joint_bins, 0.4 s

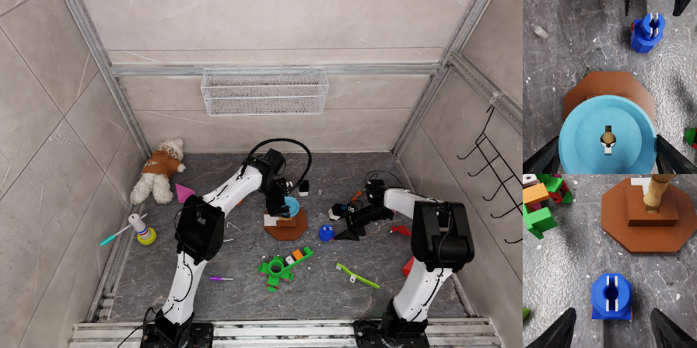R joints -2 110 65 -49 -45 -94, 324 -202 58, 0 71 -71, 100 1 0, 71. L joints -33 128 113 -58 24 53, 386 -24 115, 1 -49 -87, -100 -1 0, 83. Camera -122 67 897, 64 -1 -77, -1 -100 0

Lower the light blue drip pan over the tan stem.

128 128 128 128 128 128 194 128 128 129 128 128 128 186
